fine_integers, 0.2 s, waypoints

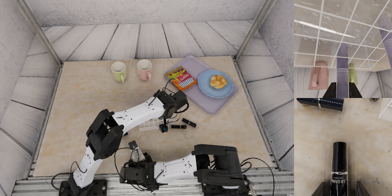R 128 72 15, 63 25 -73, 39 -92 3, 39. L 339 3 109, 55 30 -78, -45 89 3, 16. Camera -83 26 873, 53 -1 -85, -3 -100 -1
12778,7229,1459,-27567,-5774,-10924,3925,33865,275,10926,-5602,24163,2368,1550

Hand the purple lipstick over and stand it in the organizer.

12792,7335,1643,-27519,-5732,-10947,4024,33916,48,11035,-5717,24287,2086,43
